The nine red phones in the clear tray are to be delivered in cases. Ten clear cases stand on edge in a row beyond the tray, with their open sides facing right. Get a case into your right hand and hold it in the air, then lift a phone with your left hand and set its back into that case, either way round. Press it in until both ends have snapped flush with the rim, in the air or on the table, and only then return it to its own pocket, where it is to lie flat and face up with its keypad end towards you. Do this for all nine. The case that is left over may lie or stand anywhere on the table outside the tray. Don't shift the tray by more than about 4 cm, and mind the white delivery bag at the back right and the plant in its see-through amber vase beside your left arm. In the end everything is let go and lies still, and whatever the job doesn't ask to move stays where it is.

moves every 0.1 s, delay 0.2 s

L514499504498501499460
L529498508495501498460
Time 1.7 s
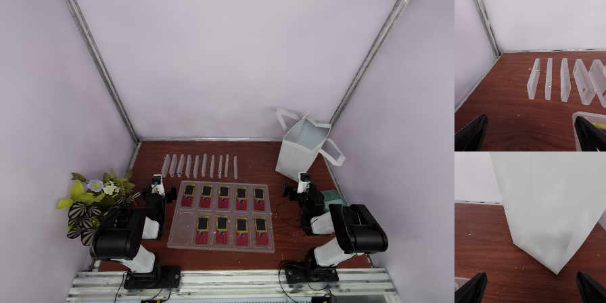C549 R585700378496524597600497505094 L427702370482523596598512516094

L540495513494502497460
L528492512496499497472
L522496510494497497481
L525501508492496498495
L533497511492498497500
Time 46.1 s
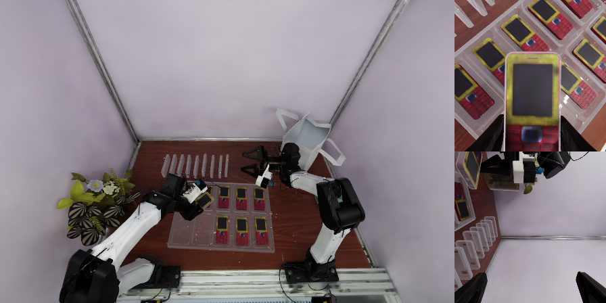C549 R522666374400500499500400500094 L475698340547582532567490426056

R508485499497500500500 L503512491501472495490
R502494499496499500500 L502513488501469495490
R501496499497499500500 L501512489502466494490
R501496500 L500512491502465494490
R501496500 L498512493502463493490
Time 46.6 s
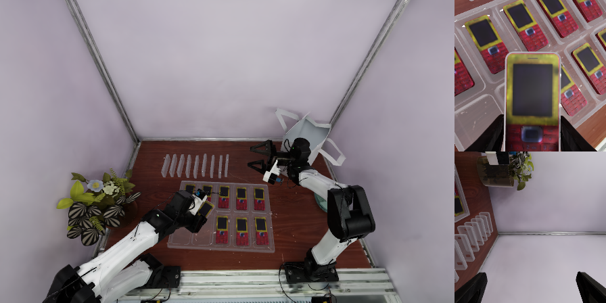C549 R527658373400500502500400501094 L478703330542581541582485444056

R501495501 L496516500502462493490
R501496501 L495517506503463494490
R500497501 L493514512504469495490
L494511514504477498490
L494511514503484502490
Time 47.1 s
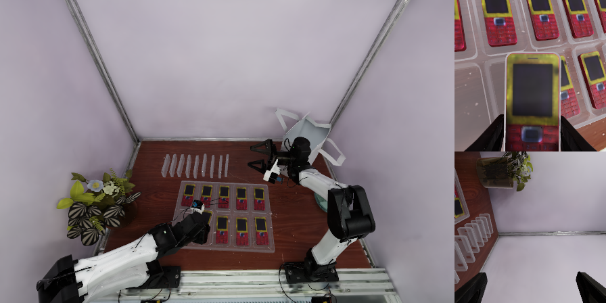C549 R527657373400500501500400502094 L480709323531580551594479474056

L496511511503490503490
L497510509503493504490
L498508508503495504490
L498509508503495505490
L498509508502495506490
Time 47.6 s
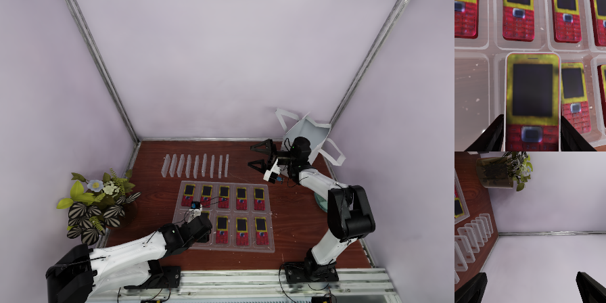C549 R527657373400500502500400502094 L479714324522582552598481489056

L498506508503496505490
L499501509504497503490
L501496509505497501490
L501496509506498501490
L500496509505498501490
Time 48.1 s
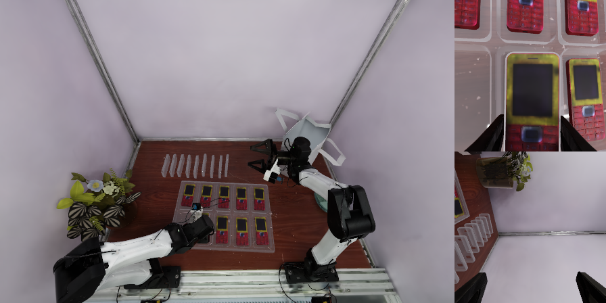C549 R527657373400500502500400502094 L478718323517585550599485492056

L500496509505498501490
L500497507504498501490
L500498506503499501490
L500498504
hold
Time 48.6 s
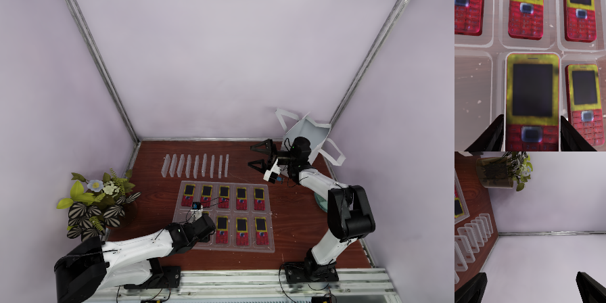C549 R527657373400500502500400502094 L478717325516583553599486493056

hold
hold
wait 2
L500508499498500504490
L500515499495500508490
L500521499494500511490
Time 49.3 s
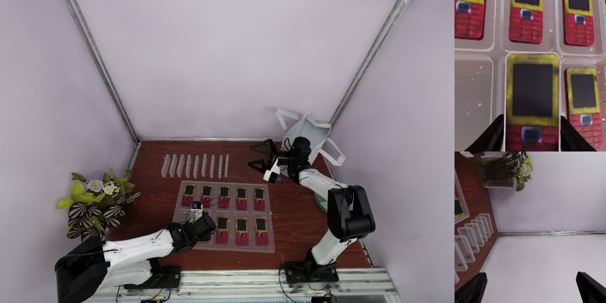C549 R527657373400500502500400502094 L478717326515583554599486493056

L500522499493500511490
L499519499495500509490
L499515499496500507490
L499509499498500504514
L499504499499500503505
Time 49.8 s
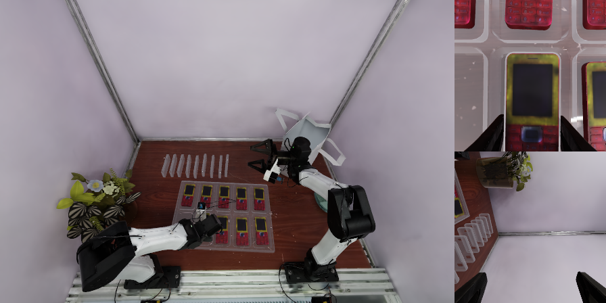C549 R527657373400500502500400502094 L478724326504588547600499494056

L498502498
L498503497
L497504496
L496504496
L496503497
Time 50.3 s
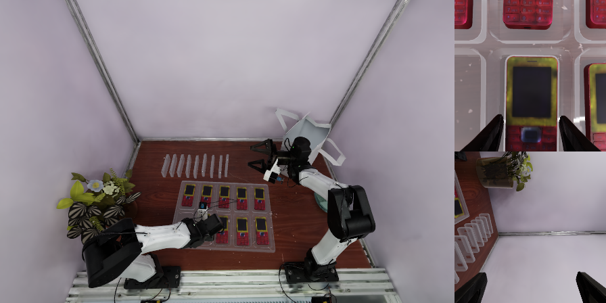C549 R527657373400500502500400502094 L479725327502588547600501494061

L496503497
L496503497
L496489497503500494500
L496475497507500487500
L496463497511500481500
L498459498512500478500
L497459498510500482500
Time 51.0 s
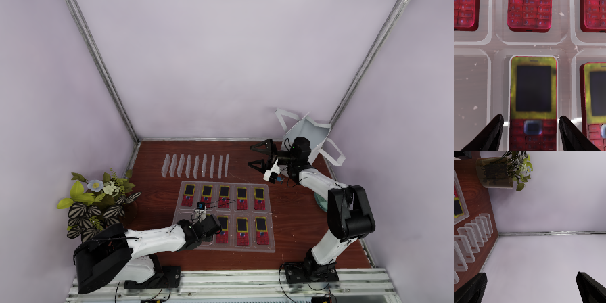C549 R527657373400500502500400502094 L478721326509585551600494493061

L496458497508500486500
L497454501505500494467
L499448506504500500467
L506458520503500503483
L508476531503500505500
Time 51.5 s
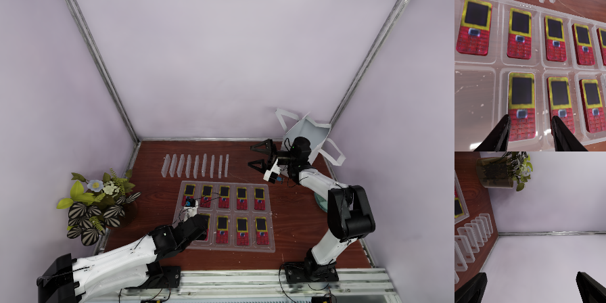C549 R527657373400500502500400502094 L479702326526573563596473491037

L507496534501500507500
L512499537501502504500
L520492541503503500500
L525485546506504496500
L523486536506504496500
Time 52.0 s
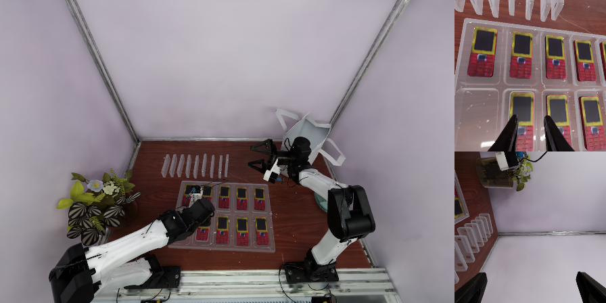C549 R527657373400500502500400502094 L480698337516576562599484494028

L522488536505504496500
L522487539505503497500
L524487547505502497500
L520488537505503497500
L519489536505503497500
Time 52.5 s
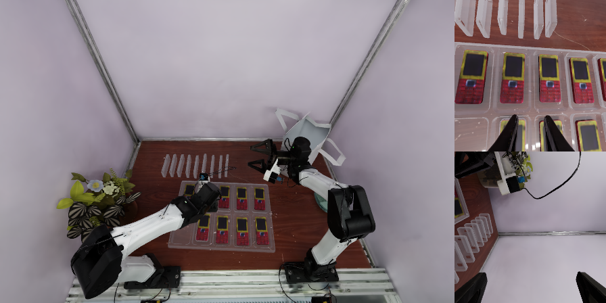C549 R527657373400500502500400502094 L486697351515576564599486493028

L519489539505503497500
L521490547505502498500
L517490537505502497500
L517490536505502498500
L517490539505502498500
